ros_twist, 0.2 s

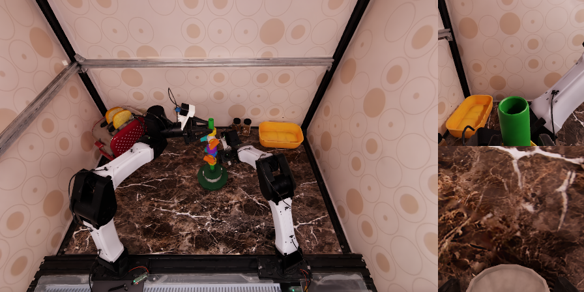R 517 -103 31, 55 21 -81, 37 -93 0, 75. L 396 -22 355, 6 -100 4, -99 -7 -8, 27. Camera -131 -52 878, 64 -1 -77, -1 -100 1

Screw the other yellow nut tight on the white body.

right_twist: {linear: {x: 0.001, y: 0.002, z: 0.000}, angular: {x: 0.00, y: 0.00, z: 0.00}}
right_gripper: {position: 0.076}
left_twist: {linear: {x: 0.000, y: 0.000, z: 0.000}, angular: {x: 0.00, y: 0.00, z: 0.00}}
left_gripper: {position: 0.026}
